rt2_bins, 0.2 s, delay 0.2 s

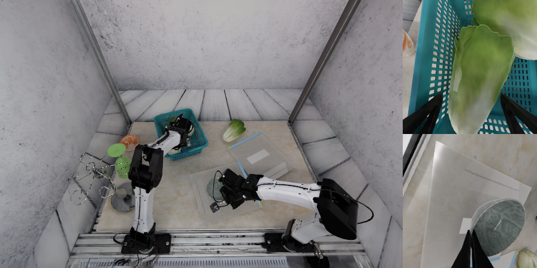R 175 -41 62, 17 28 -94, 80 51 30, 4. L 484 224 85, 45 31 -84, 36 -92 -15, 95. Camera -134 73 878, 66 -1 -75, -1 -100 0

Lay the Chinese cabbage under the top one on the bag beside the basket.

0 128 128 128 128 128 128 255 128 128 128 129 129 129 1
